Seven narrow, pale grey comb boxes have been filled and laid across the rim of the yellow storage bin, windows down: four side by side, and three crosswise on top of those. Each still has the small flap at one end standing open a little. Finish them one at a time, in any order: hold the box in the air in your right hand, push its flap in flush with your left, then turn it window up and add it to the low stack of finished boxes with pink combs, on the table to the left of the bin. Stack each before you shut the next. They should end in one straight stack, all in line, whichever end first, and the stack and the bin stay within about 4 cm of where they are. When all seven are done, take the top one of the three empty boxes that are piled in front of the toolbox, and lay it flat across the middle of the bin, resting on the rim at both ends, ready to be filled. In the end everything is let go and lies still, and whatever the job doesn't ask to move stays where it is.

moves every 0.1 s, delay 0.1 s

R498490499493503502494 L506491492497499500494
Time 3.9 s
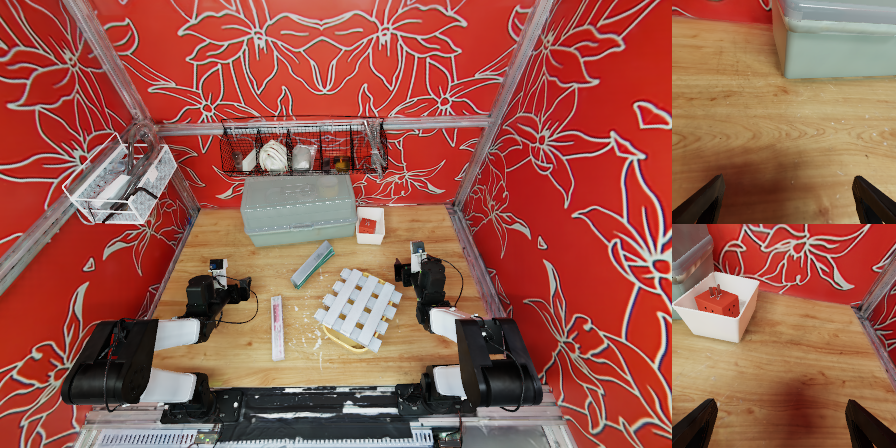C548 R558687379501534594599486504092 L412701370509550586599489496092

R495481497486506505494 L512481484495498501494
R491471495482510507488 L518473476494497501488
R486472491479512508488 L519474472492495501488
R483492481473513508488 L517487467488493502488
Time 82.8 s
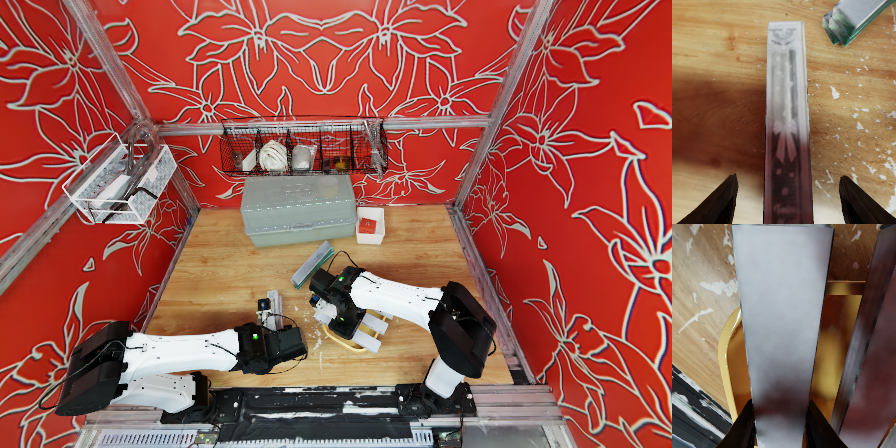C548 R504698324501600499551500586033 L451701324488580559598501518072

R500500500500500500494
R500500500500500500494
R500500500500500500494
R500500500500500500504
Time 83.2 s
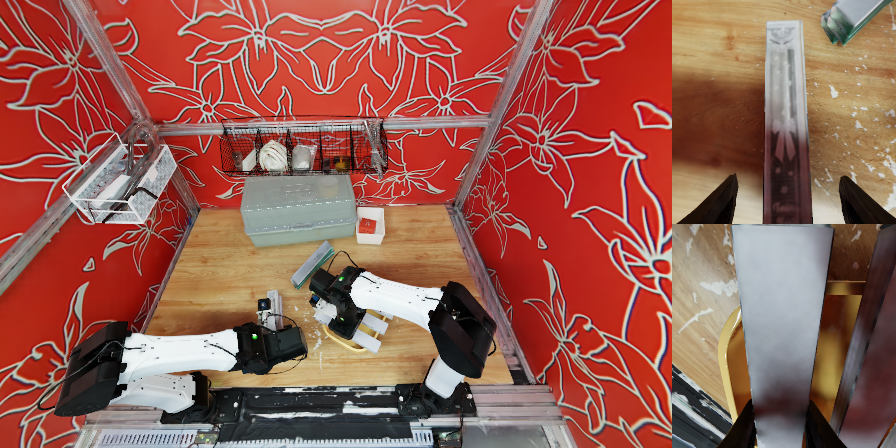C548 R504698324501600499551500586032 L451701324489580559598501518072

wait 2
R500497500 L500496500
R500494500 L500491500
R500486500 L500483500
R500478500 L502474501
R499470502506495503500 L504468502501501493500
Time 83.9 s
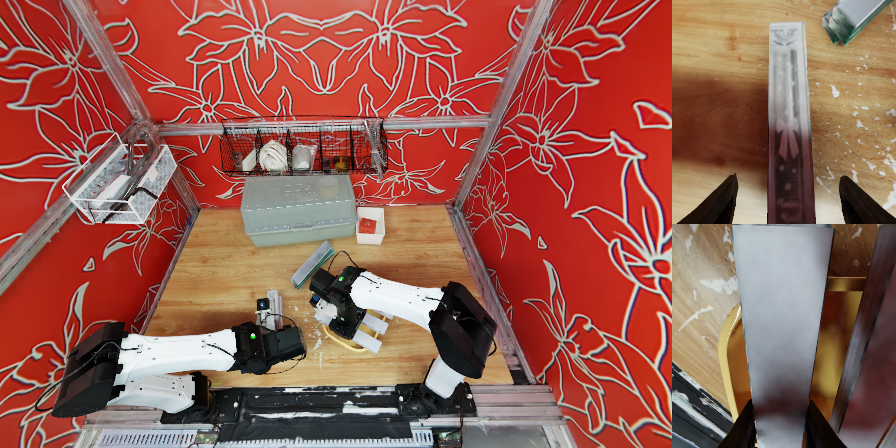C548 R504698324501600499551500586032 L450699324488580559598501518072

R498467504512489506500 L504467502501502487500
R499468505516485507500 L502469501500503483500
R498471507518481507500 L504471502499503481500
R498477510519480506500 L506475502499504482500
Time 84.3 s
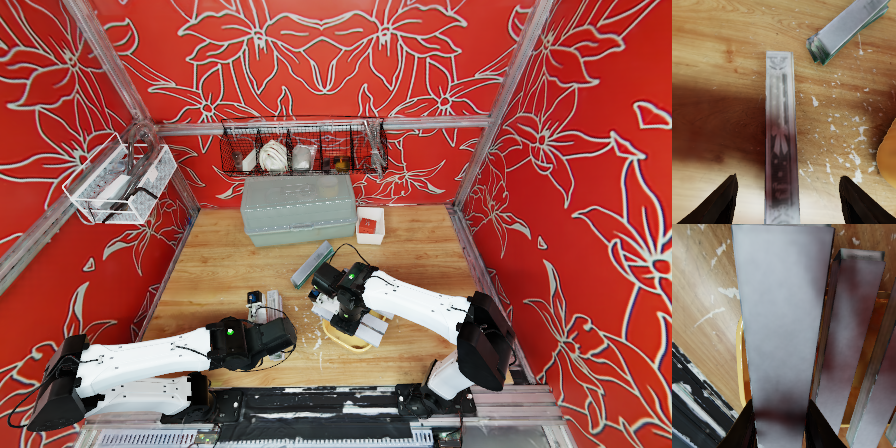C548 R504687325493599510545494589032 L451688324501580560598486516072

R496480514520479506500 L508477502499505482500
R493480518521479506500 L511478502499506480494
R490478520522479507500 L513478503499506479494
R488478523522479508500 L515478504499506479488
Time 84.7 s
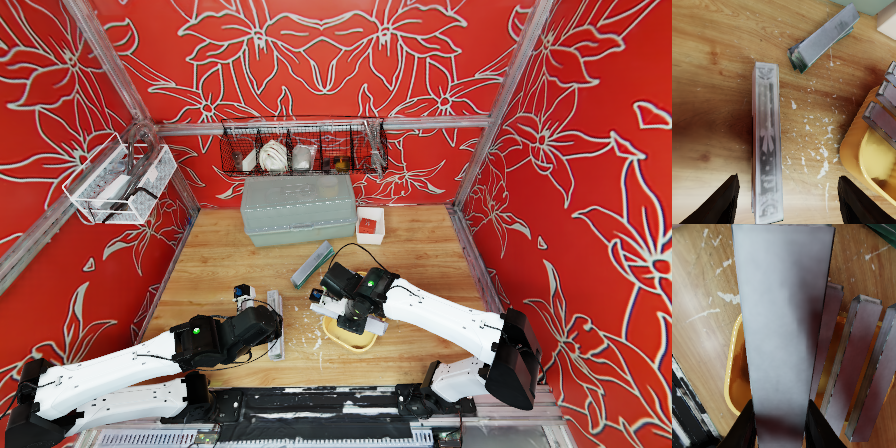C548 R504681328483595525530481594032 L451681325518578559594467514068

R487478525523479509500 L518478504500507478488
R485478527523479509500 L519478504500507478488
R484478529524479509500 L520476504501507477488
R482477530524479510500 L521475506501507476488
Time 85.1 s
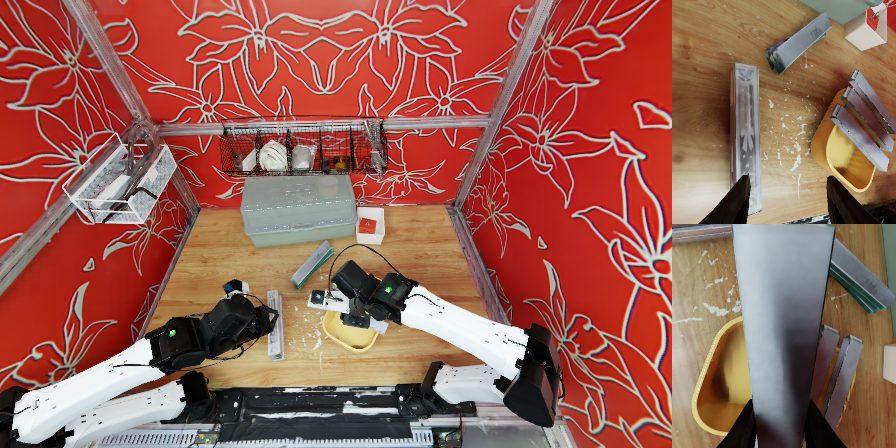C548 R503676333469587538514465592032 L452675326535574558586450512051

R480477530524478510500 L522474506502507475488
R478475529524477511500 L522474506502507475488
R476474529524477512500 L523473506502508474488
R476474528524476513500 L523472506503508474488
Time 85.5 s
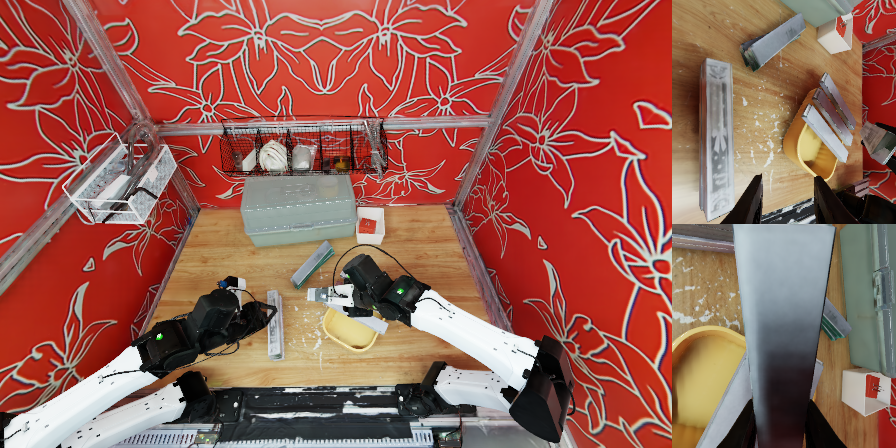C548 R501672341456576547502448585032 L455671327551565556574433510032

R475473528525476513500 L523471506503508473488
R474473526526476513500 L524470506504508472490
R473472525527475514500 L523470507504507472494
R473473525526475514500 L522469506504507471500
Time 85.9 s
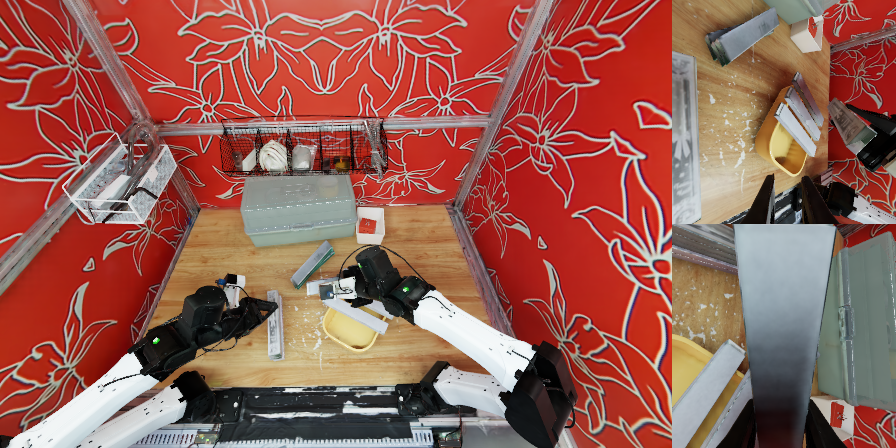C548 R498669348440562551493433574032 L458667329566553554558419508017

R473474525526476513500 L521467506504507471500
R473475522527476513500 L520467506505507470500
R474475520527475513500 L520466505505507470500
R475475518528476514500 L519467504506507470500
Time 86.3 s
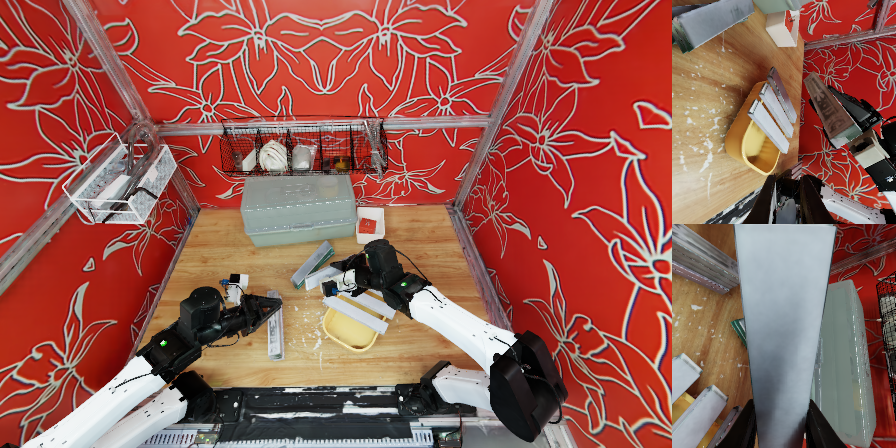C548 R493666356425546548488420559033 L461666330577538551540408508016

R476475517528476514500 L517465504507506470500
R476476513528476514500 L515466505507506470500
R478477511528477513500 L513466505507506471500
R483479506523482510500 L510466503507505476500
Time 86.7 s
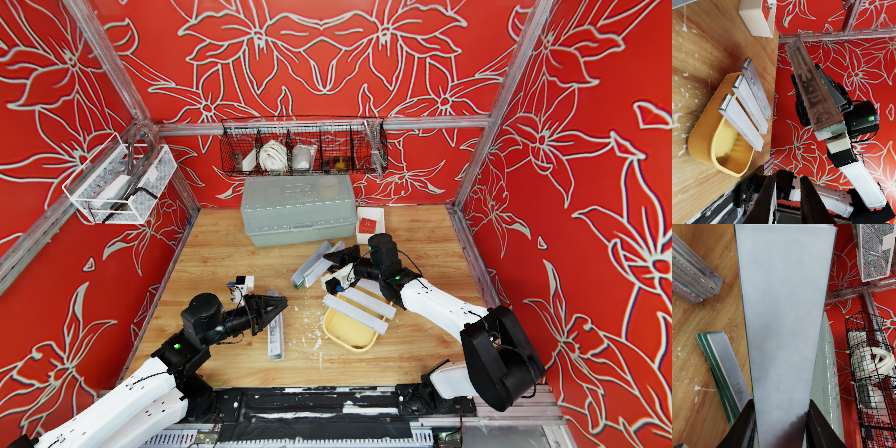C548 R488665362413529539488409540033 L465665331585520549518402508016

R485479503522484510500 L511465502508504482500
R487479502520485509500 L511465501509503487500
R488483504519486509500 L512470502509503491500
R491486504516489507500 L510475501507502493500
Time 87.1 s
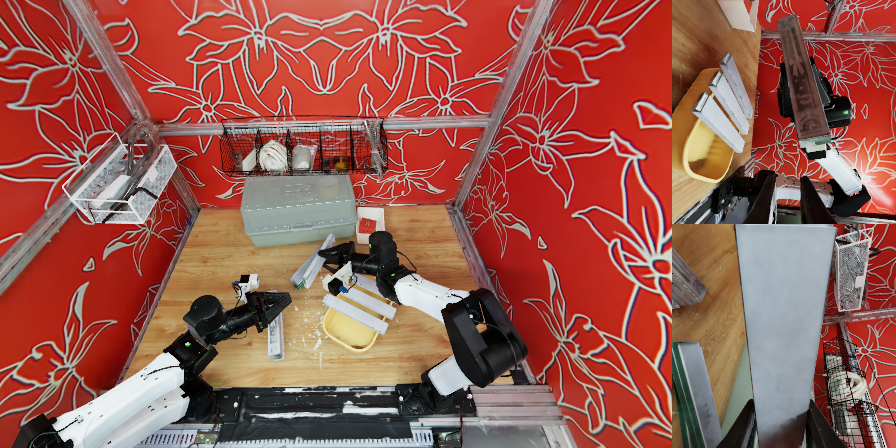C548 R484663363406517530490404525033 L468662333588509547507400507016

R490483504517488508500 L510477503506501494500
R489481504519487509500 L510477504506501494500
R488483505520487509500 L511475505507500494500
R491485503517490507500 L509473505507500493500
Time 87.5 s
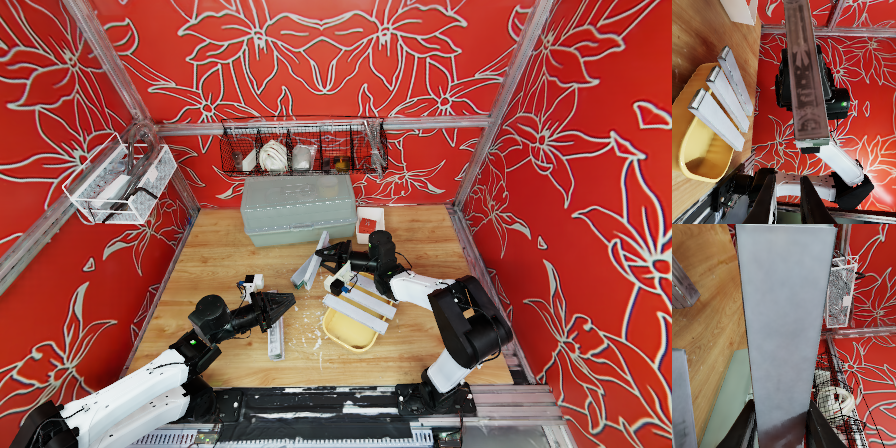C548 R482663364402508520495401513033 L470664333589510545507401508016

R494484502513493505500 L506471504508500493500
R497484502511496504500 L504470504508500493500
R498487503508498503500 L504471504507500493500
R498491504507499503500 L504472503507500494500
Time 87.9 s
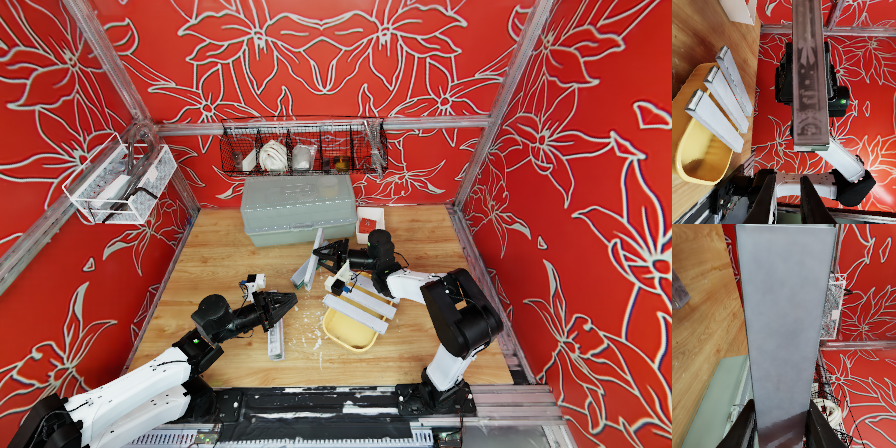C548 R481661364401504515497400507033 L471664333589509546507400507016

R498492504506499502500 L503473503507500494500
R498494504505499502500 L503477502506500494500
R499496503 L502486501504500496500
R500499502 L501493500
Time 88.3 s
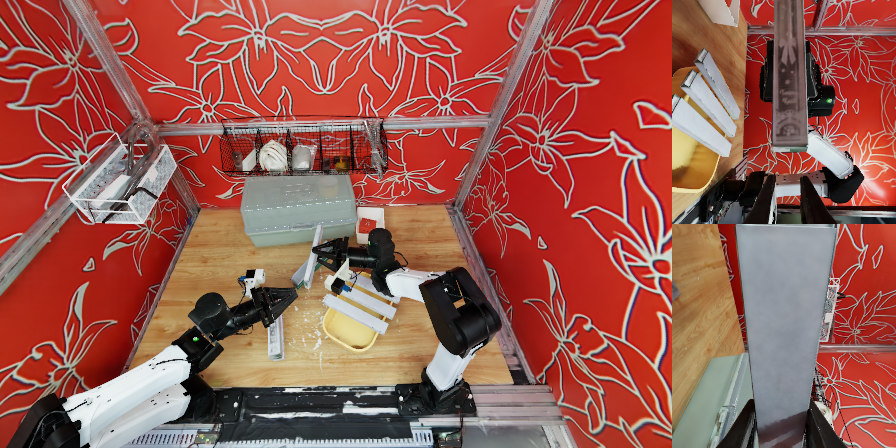C548 R480659364401501514499400502033 L472658334589503546502400502016

L500497500
hold
hold
hold
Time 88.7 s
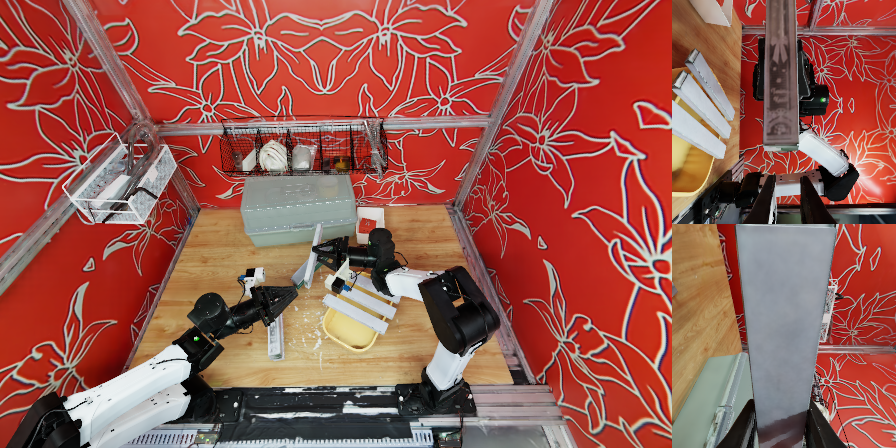C548 R480659365401501514499400501033 L472657334589501546501400501016

hold
L503501501
L505500502
L508500504
L508500505
L507499505
L507499504
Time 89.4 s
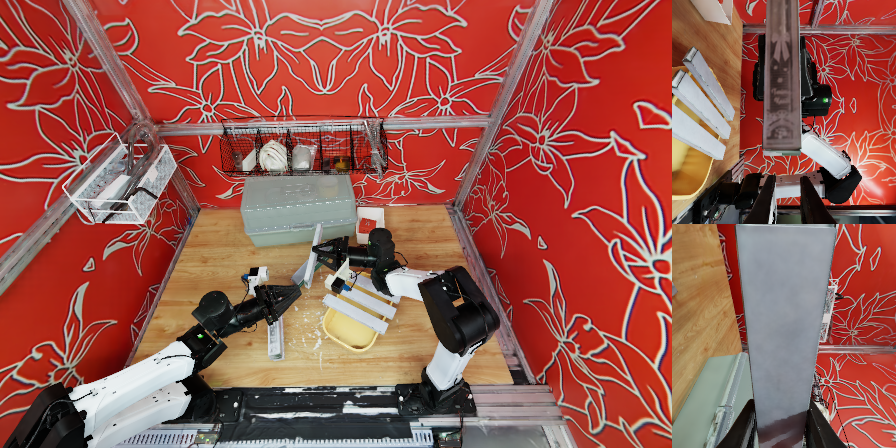C548 R480659365401501514499400501033 L474657335589502546502400502016

L508498503
L509499503
L506499503
L505500504
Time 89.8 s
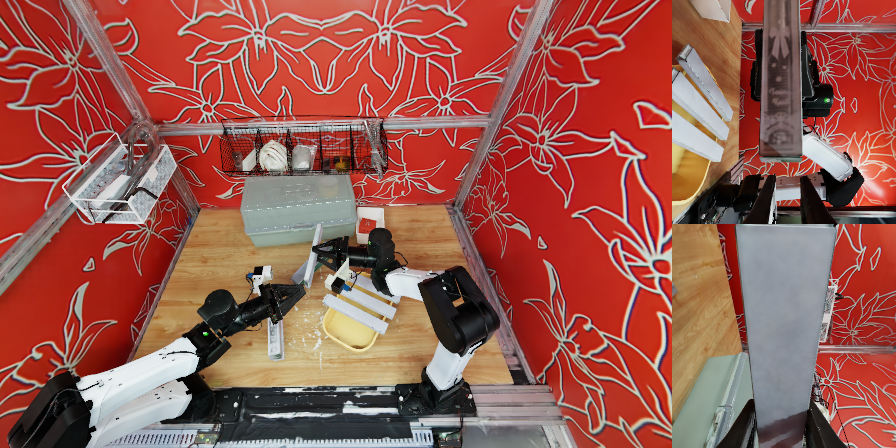C548 R480659365401501514499400501033 L477657336589502545502400501016

L506499505
L506500505
L505500506
L503500507
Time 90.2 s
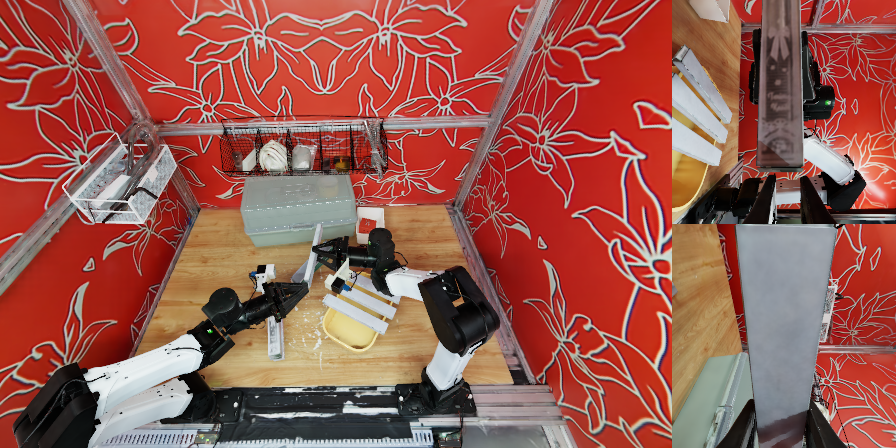C548 R480659365401501514499400501033 L479657337589502546502400501016

L502500506
L500500507
L498500508
L498500508
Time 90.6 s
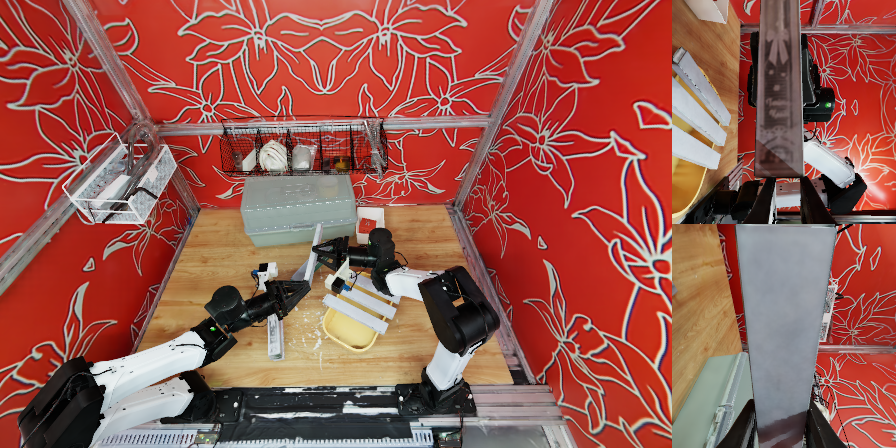C548 R480659365401501514499400501033 L480657338589502546501400501016

L497500510
R499500498 L496501511
R499500498 L495501511
R499500497 L494501512
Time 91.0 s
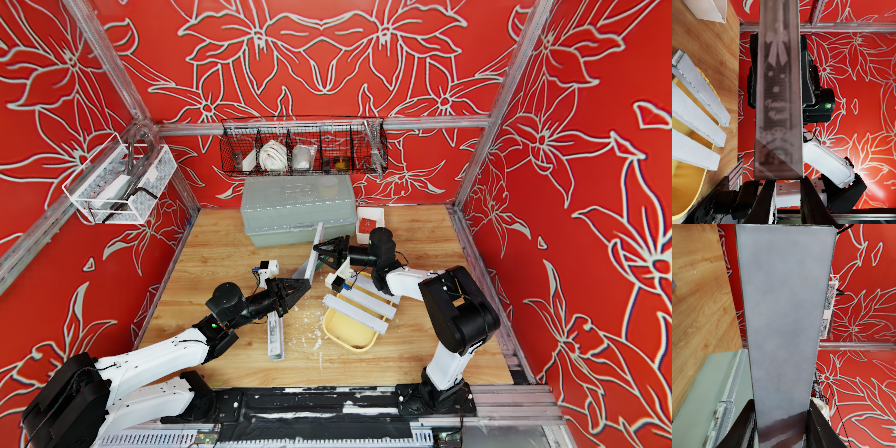C548 R481659366401501516499400501033 L480657340590502544501400501016

R499500496 L493500514
R499500496 L493500515
R498500495 L493500517500497500500
R498500494 L500500500500500500500
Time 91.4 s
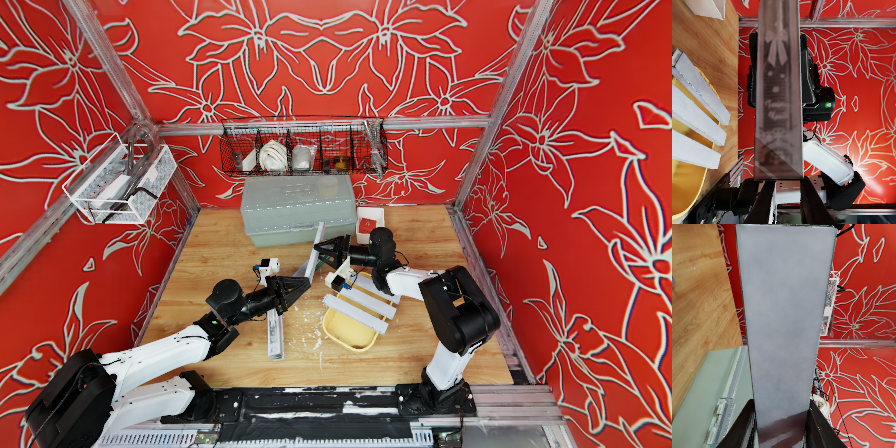C548 R481659367402501518499400501033 L480657340591502541501400501016

R498500494 L500500500
R497500494500497500500
R497500495 L497501503
R498500496 L497501504
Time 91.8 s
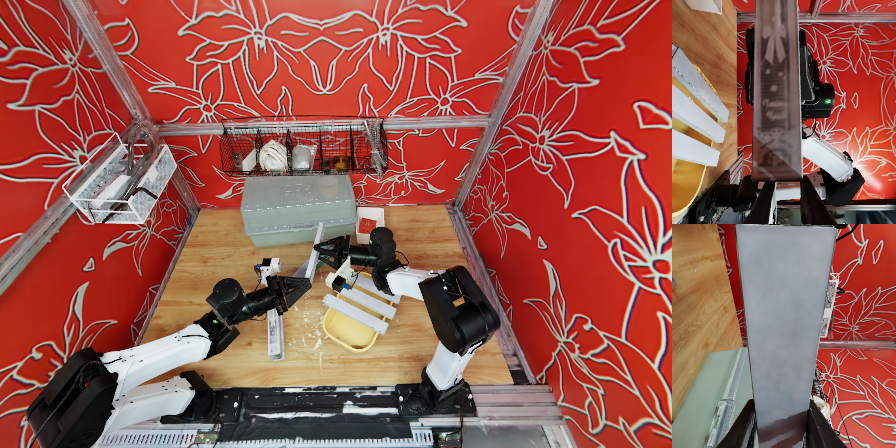C548 R481659366401501516499400501033 L480656340592501540501400501015

R498500497 L497501504
R498500497 L497501504
R498500498 L497502505
R499500498 L497502505
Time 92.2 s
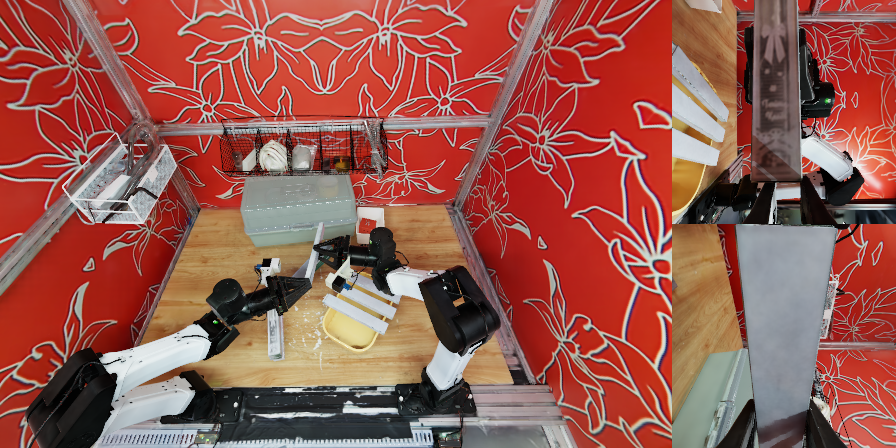C548 R481659366401501516499400501033 L480656340592501539501400501015

R499500498 L497501504
L495502495
L493502485
L483506487500498500540
R504500503 L474510492500499500540
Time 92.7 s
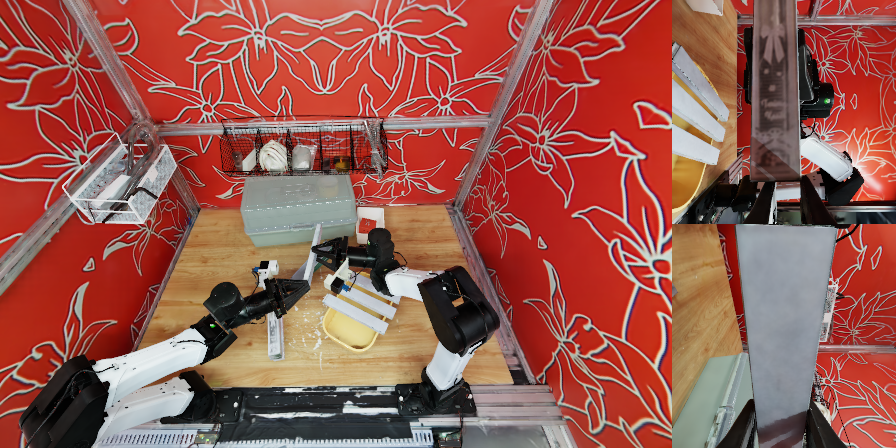C548 R479659364401501513499400501033 L479655338591500542500400500025

R506500507500503500500 L478516510497500502533
R506500508500504500500 L486519522496502503512
R506500510500505500500 L502513524496507503506
R505500509500505500500 L511503521499510501500
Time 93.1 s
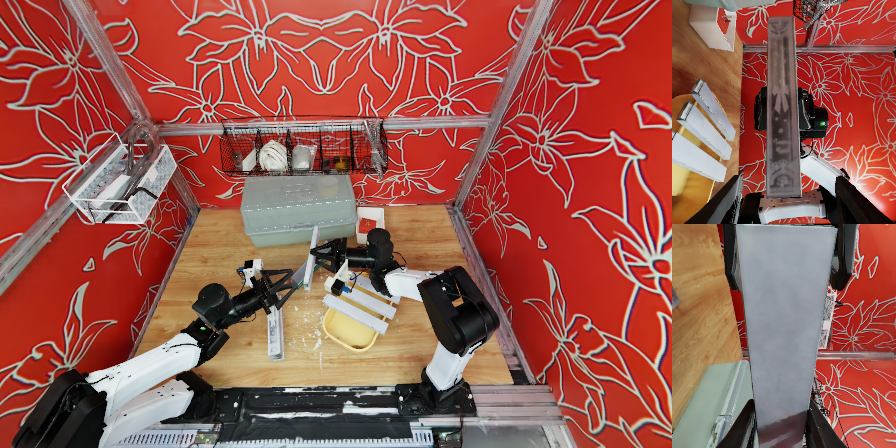C548 R479659363401501510499400501033 L469659346585502553501400502066

R504500507500504500500 L515491514503511498500
R502500506500504500500 L518490508504510498500
R501500504 L519493503503509498500
R501500502 L519495500502509499500
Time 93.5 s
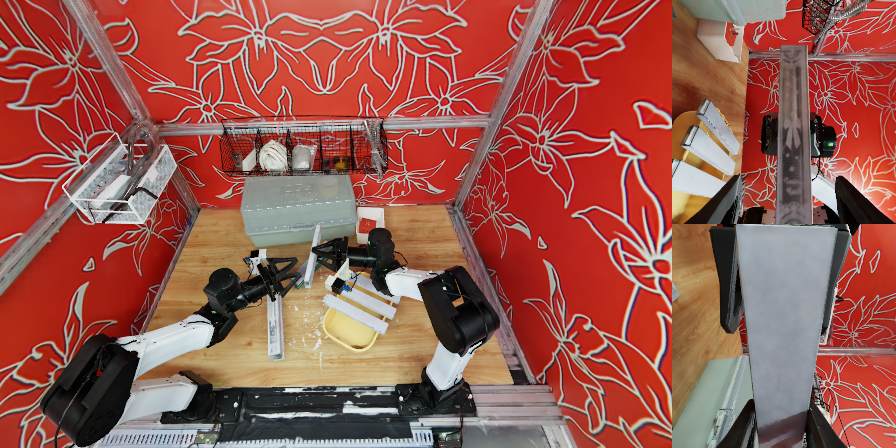C548 R480659364401501513499400501033 L472660355585503553502400503066

L518496499501508499500
L516498495501508499500
L516499493501508500500
L517500492500508500500
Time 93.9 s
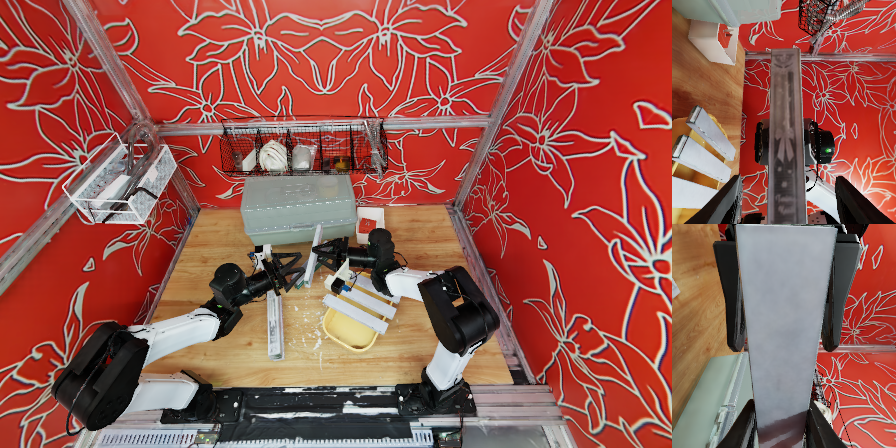C548 R480659365401501514499400502033 L474659357585502553501400502066

L518499492500507500500
L518500493500507500500
L517501493500507500500
L514502493500507500500
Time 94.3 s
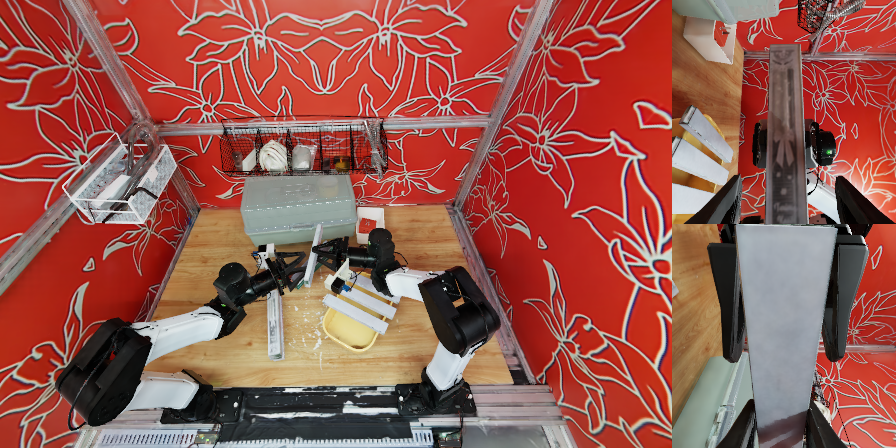C548 R480659365401501515499400501033 L477659358585502553501400501066

L512501492500507500500
L510500491500508500500
L510500490500508500500
L510500490500508500500
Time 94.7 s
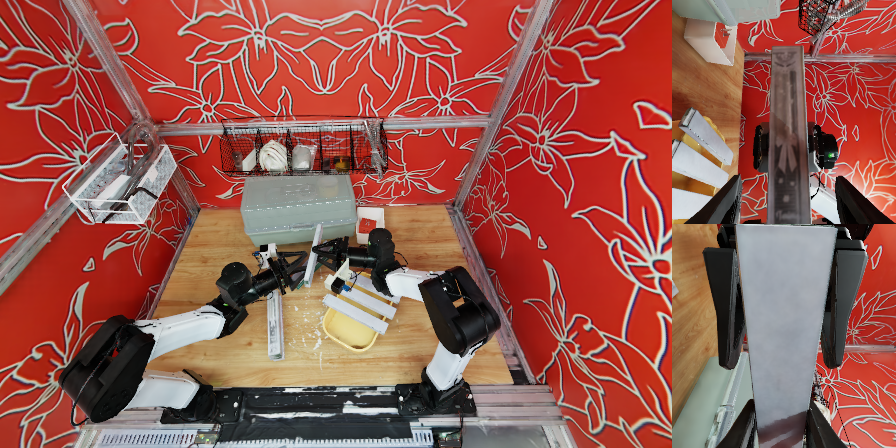C548 R480659365401501515499400501033 L477659358584502554501400501066

L510501490500508500500
L509501491500508500500
L507501492500507500500
L505500493500505500500
L503499495500503500500
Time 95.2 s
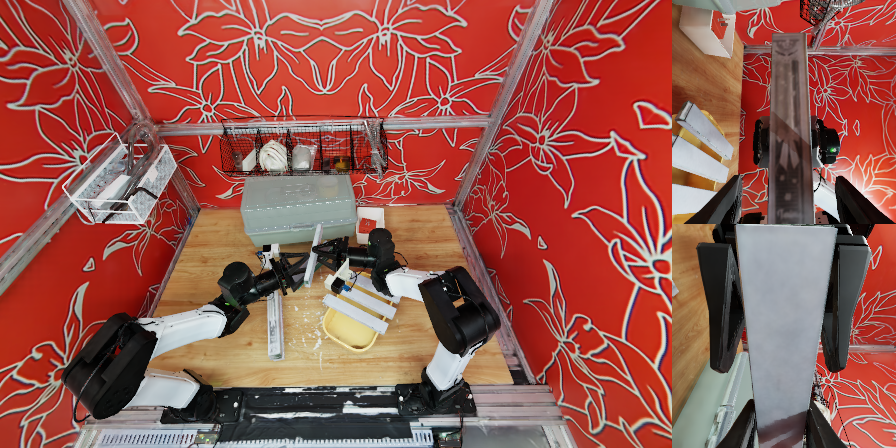C548 R480659365401501515499400501033 L479659357587502549501400502066

L501499497
hold
hold
hold
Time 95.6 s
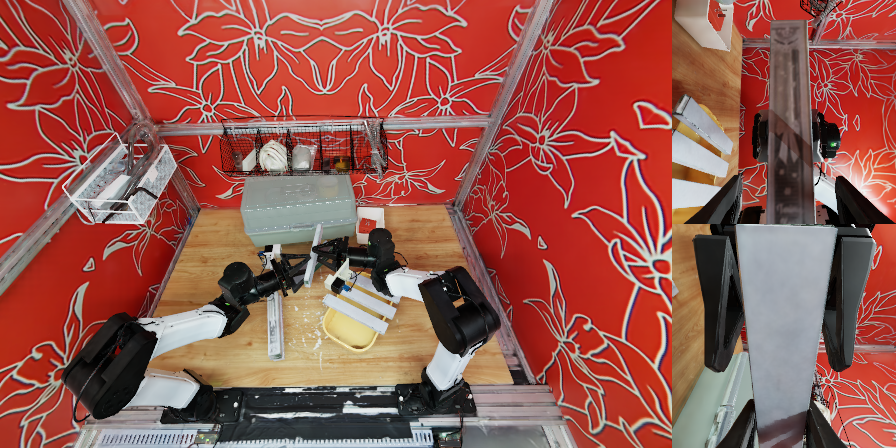C548 R480659365401501515499400501033 L480659356588502547501400502066

hold
L499499501500499500494
L499500501500499500494
L499500501500499500488
L499500501500499500488
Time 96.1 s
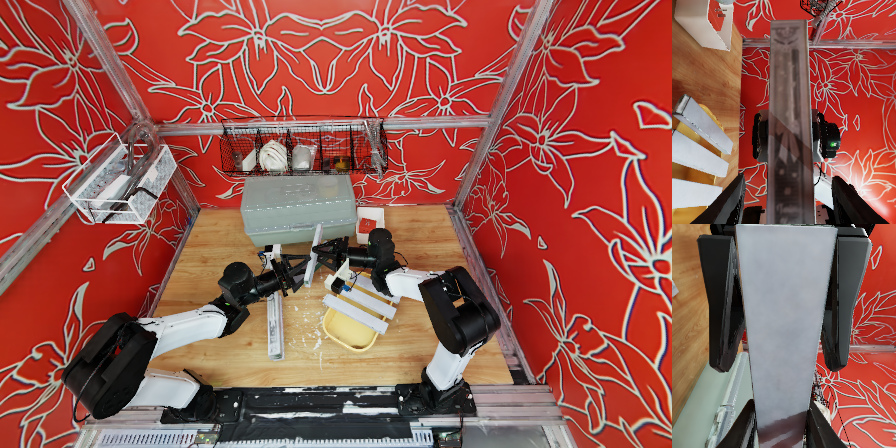C548 R480659365401501515499400501033 L480659356588502547501400502059

L499500501500499500488
L499500500500500500488
L500500500500500500488
L500500500500500500488
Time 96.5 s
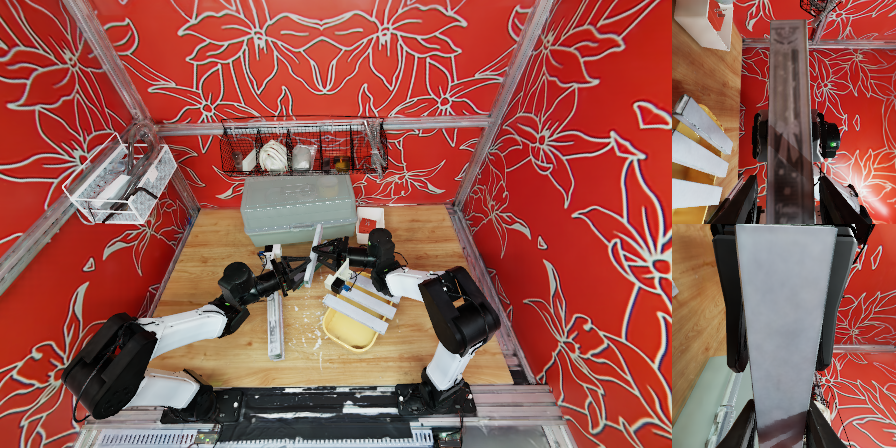C548 R480659365401501515499400501033 L480659356588502547501400501040

L500500501500500500488
L500501500500500500488
L500501500500500500488
L500501500500500500494
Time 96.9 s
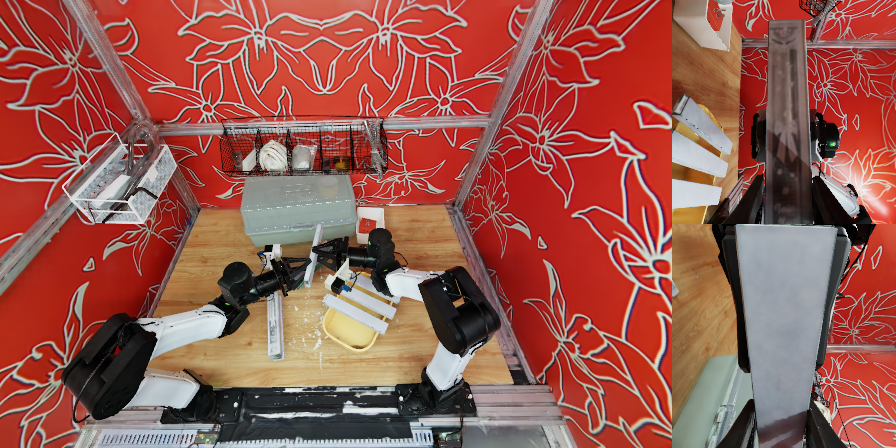C548 R480659365401501515499400501033 L480659356588502547501400501033

L500501500500500500494
R500500500500500500517 L500501500500500500494
R500500500500500500517 L500501500500500500504
R500500500500500500512
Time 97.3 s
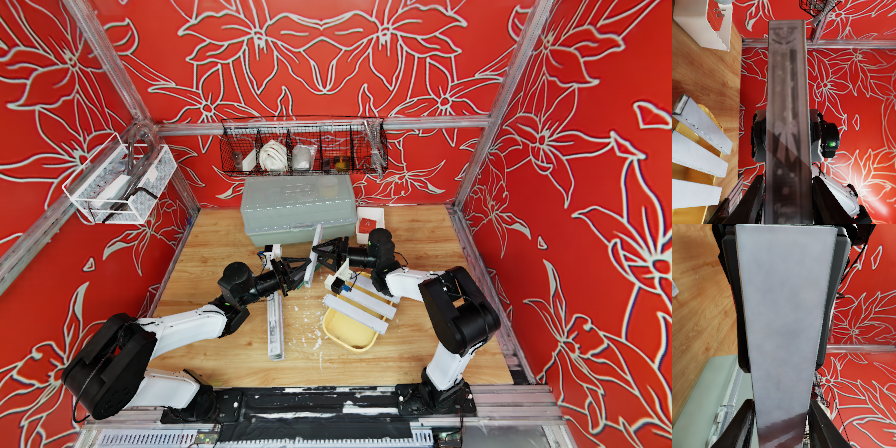C548 R480659365401501515499400501043 L480659356588502547501400501033

hold
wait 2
R506500499494505497500 L495501500500499506500
R513501498488510494500 L490502500500498511500
R518503496483515492500 L486503498500497516500
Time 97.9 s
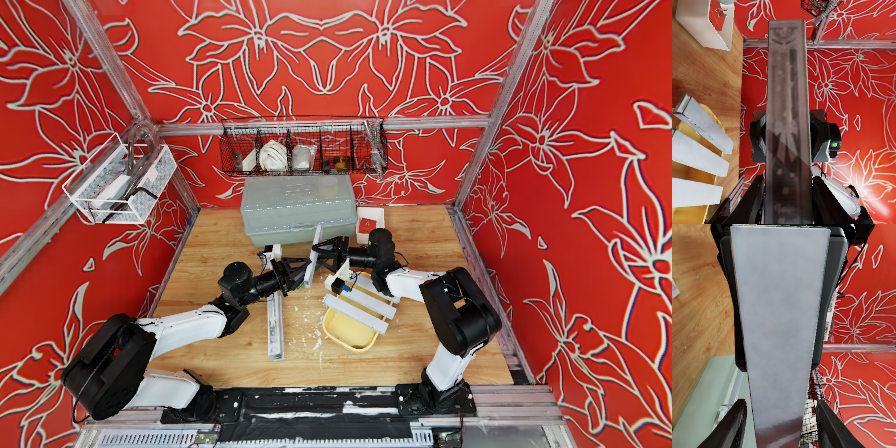C548 R482658364401503517498400504049 L480659355588505547504400502033

R520507498480518490500 L484503498501497519500
R520516499476519489500 L482512498499496522500
R520524498473520488500 L481519496497496524500
R519528495471520487500 L480523493496496524500
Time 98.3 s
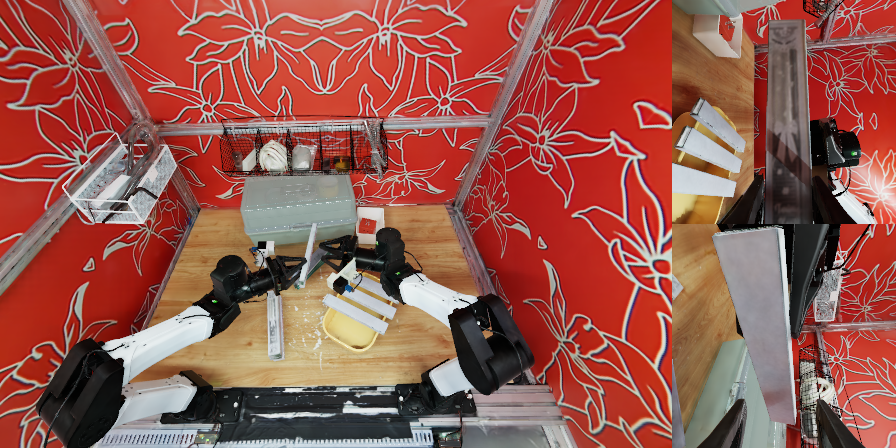C548 R487654362405511530494401515049 L476656354586514549517401499033

R519528494471520487500 L479522491497496524500
R517528490471520488500 L479522489497496524500
R516526489472520488500 L479521488498496525500
R516522488473520488500 L480521485498496524500
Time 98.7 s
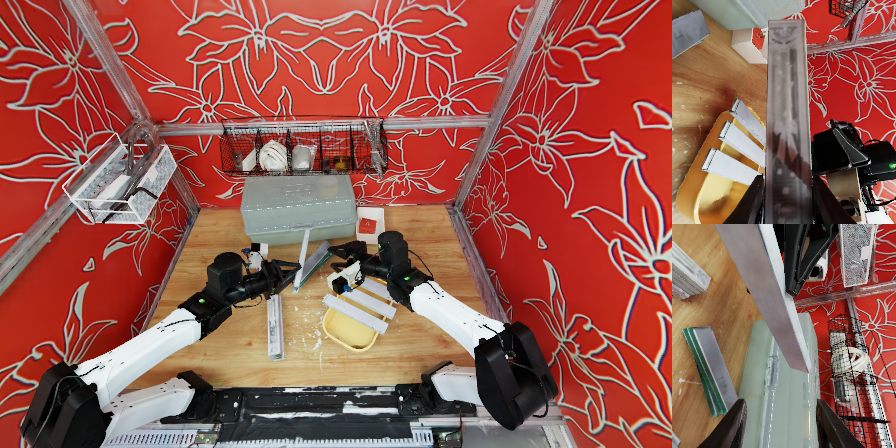C548 R494659359416531544488410541049 L470660351578533553538407502033

R516519489475520489500 L480521483498496524500
R516516489476521489500 L481522481498497524500
R516516487476521489500 L480521481498497524500
R516516486476521489500 L479520481499496524500
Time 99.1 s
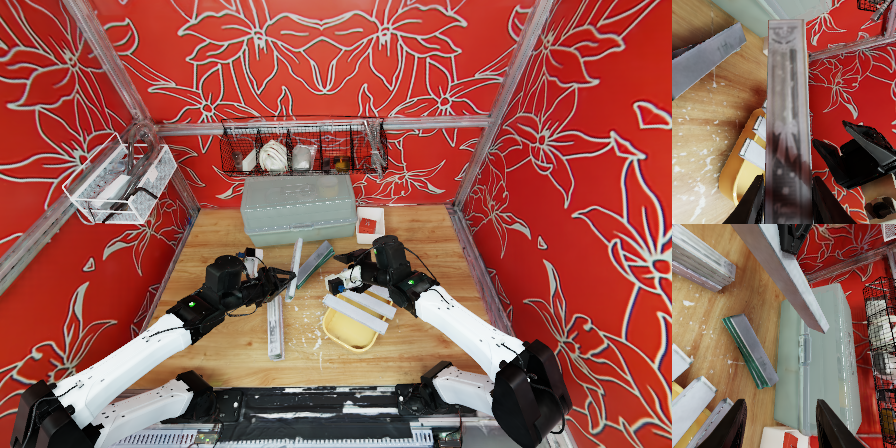C548 R497663355427547549489420559049 L467664347570546554553415504033

R517515486477521489500 L479520480499496524500
R516516485477521489500 L478520480499496525500
R516516484477521489500 L478520481499496525500
R515516483477521489500 L477520482500495525500
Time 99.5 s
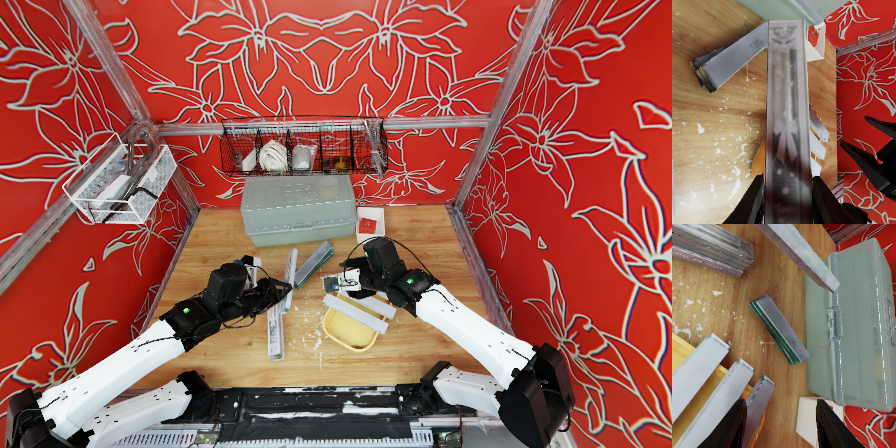C548 R501666351442564550493435576049 L463668340558560555568427506033

R514519484477522489500 L476520482500495524500
R514521483477522488500 L476519483500495524500
R513521483477522488500 L476518484500494524500
R513520484477522489500 L476517485500494524500
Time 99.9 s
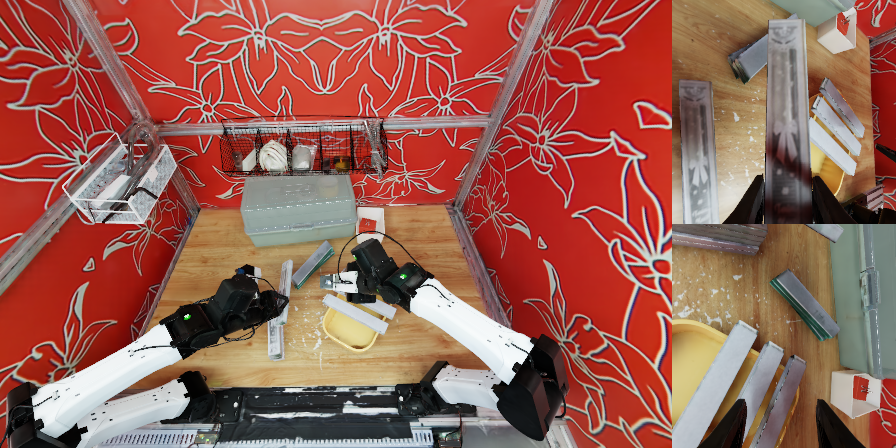C548 R504671346460580544505454589049 L460674333543571556583444507033

R512519484478521489500 L476519486500493524500
R511519484478521489500 L476520487500492524500
R509519483478520489500 L476520488500492524500
R508519484478520488500 L477518490501492524500
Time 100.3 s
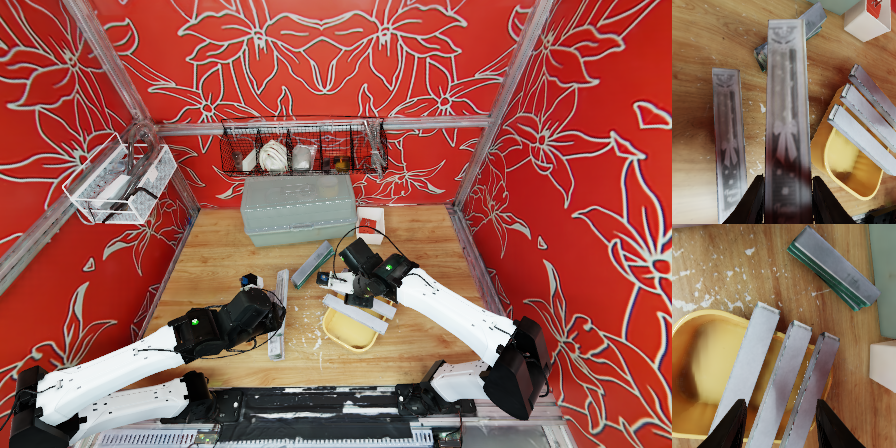C548 R506676343473590534517470594049 L458679329529577556591459508033

R508519484478520488500 L477517492501492524500
R508519485478520488500 L478516493501492524500
R507519485478520488500 L478515495502492524500
R506519486478520488500 L479514497502493524500
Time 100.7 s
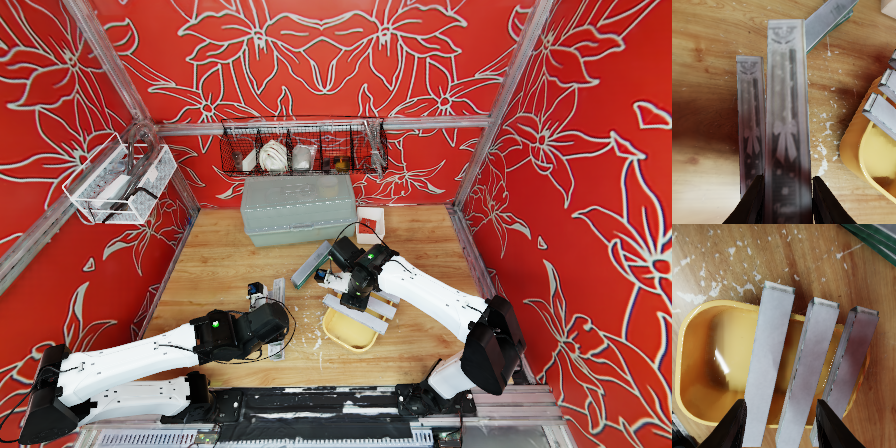C548 R508682340490598517535487593049 L456685325509582556597480512033

R505519487478520489500 L480514498502493524500
R505518488483514492500 L481512499502494519500
R505516489488509495500 L482509500503496513500
R504513491493505497500 L483506500503497509500
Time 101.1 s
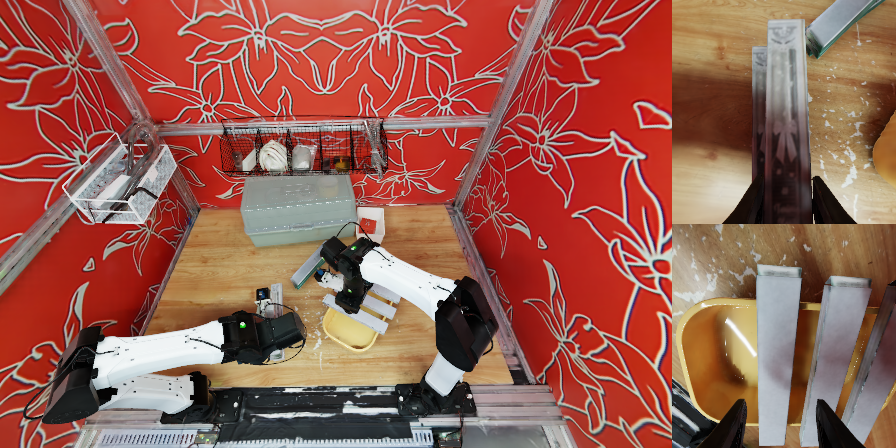C548 R508687339498600505546496589049 L455690325496583556599494516033

R504514492494503497500 L484506500502498508500
R503514492495501497500 L484508499502499508500
R502514493495501497500 L485509499501499508500
R502515494495501498500 L485510499501499508500
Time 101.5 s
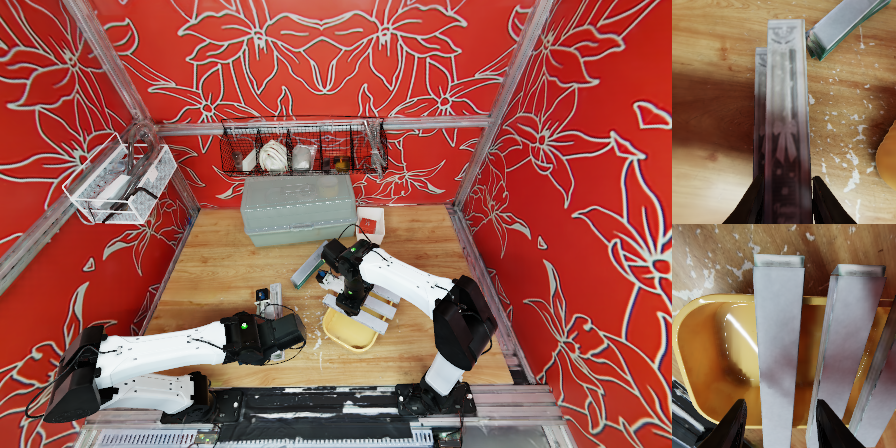C548 R508689338499600503549498587049 L454691325495582557598494517033

R502516494495501498500 L486509499501499508500
R502515494495500497500 L485509499501499508500
R502511495496500497500 L485508499501499509500
R502509495496500497500 L485506499501499509500
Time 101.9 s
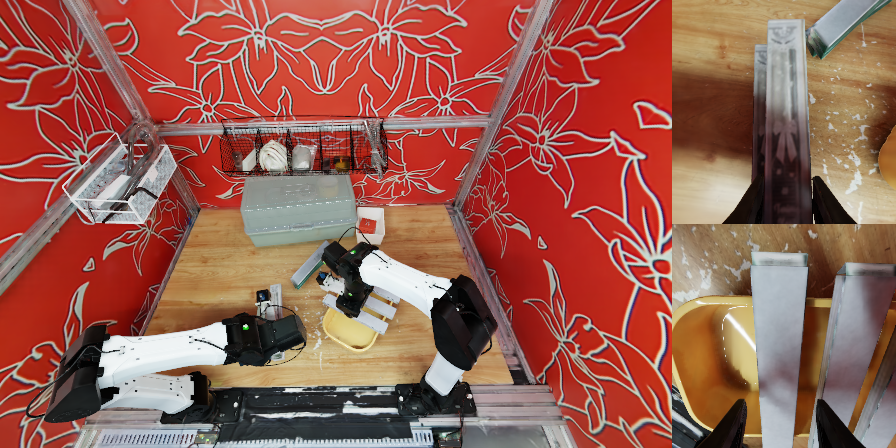C548 R508691338499600503549498587049 L454692325495582557598494517033

R502508494496500497500 L485505499501499509500
R503508494495500497500 L485505499501499508500
R503508493495500497500 L485504499501499508500
R503507493495501497500 L485504498501500508500
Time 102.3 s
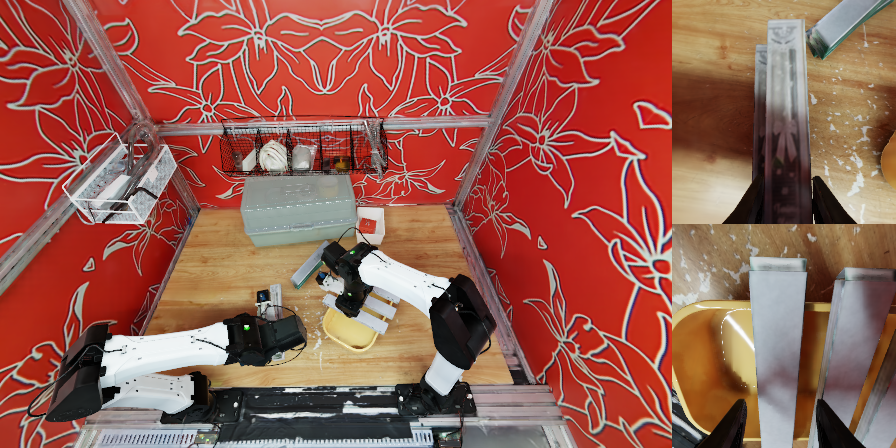C548 R508692339499600503549498587049 L454693325494581558598495518033

R503504494496500498500 L489503498500500506500
R503501496 L493502498500500504500
R502500497 L496501499
R501500498
